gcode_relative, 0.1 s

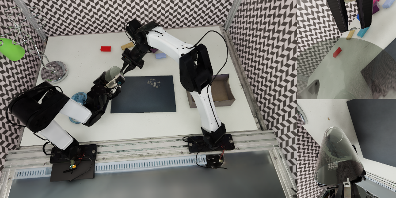R 327 63 155, -24 65 -73, -39 -75 -54, 8. L 326 133 101, 95 -18 -24, -30 -62 -72, 77. Camera -182 -31 836, 46 -1 -89, -7 -100 -2

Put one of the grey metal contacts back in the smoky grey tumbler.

T1 G91 G1 X-0.7 Y0.1 Z-3.7 A-0.1 B0.1 C-0.1 S3.6
T2 G91 G1 X0.0 Y0.0 Z0.0 A0.0 B0.0 C0.0 S65.9
